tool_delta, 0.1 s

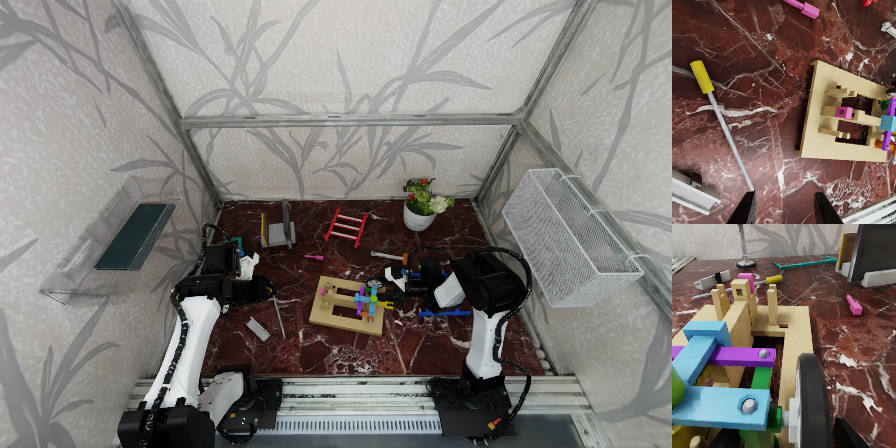R 123 844 419, -97 22 13, 13 1 99, 53. L -203 717 346, 42 83 38, 89 -45 1, 33. Camera 888, -1 77 64, 100 1 0

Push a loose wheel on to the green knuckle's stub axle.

R503500500495500500492 L500500500500500500501
